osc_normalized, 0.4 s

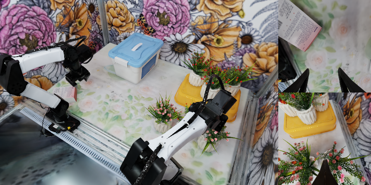R 269 -380 194, 68 -11 -72, -17 -99 -1, 0. L 183 309 124, 12 15 -98, 98 -19 9, 65. Camera -265 -341 810, 59 35 -73, 51 -86 0

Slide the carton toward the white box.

[0.000, 0.000, 0.000, 0.000, 0.000, 0.000, 1.00, -0.065, 0.311, -0.023, 0.002, 0.006, 0.757, -0.39]
